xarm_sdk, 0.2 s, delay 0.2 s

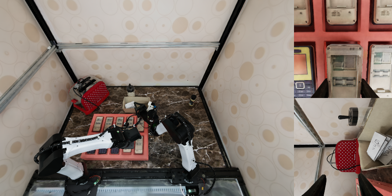R 422 15 137, 77 64 -1, -1 0 -100, 55. L 173 60 83, 31 -4 -95, -2 -100 3, 48. Camera -129 -55 885, 64 -1 -77, -1 -100 0
right.set_servo_cartesian([422.2, 14.9, 137.3, -90.4, 0.2, -50.1])
right.set_gripper_position(501)
left.set_servo_cartesian([172.9, 59.9, 83.2, 178.1, -18.4, -0.7])
left.set_gripper_position(437)

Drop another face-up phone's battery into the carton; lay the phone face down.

right.set_gripper_position(505)
left.set_servo_cartesian([171.3, 62.7, 72.5, 179.6, -17.6, -0.9])
left.set_gripper_position(552)
